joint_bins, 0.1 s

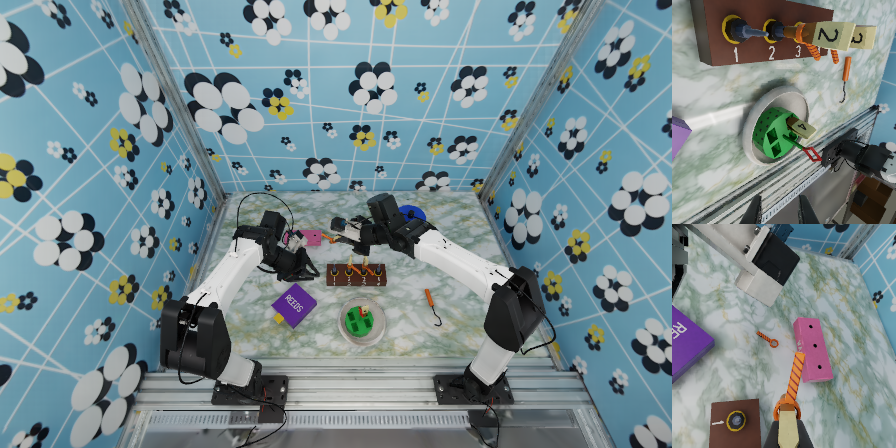R joints 38 101 86 -23 -25 -43, 355 57 227, 31 76 -57, 94 -13 33, 8. L joints -12 86 70 -62 42 -18, 262 133 177, -1 -68 -73, 3 -73 68, 21. Camera -116 65 884, 62 0 -78, 0 -100 -1

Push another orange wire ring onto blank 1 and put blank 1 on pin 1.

133 142 153 101 141 147 0 132 136 127 143 113 152 61
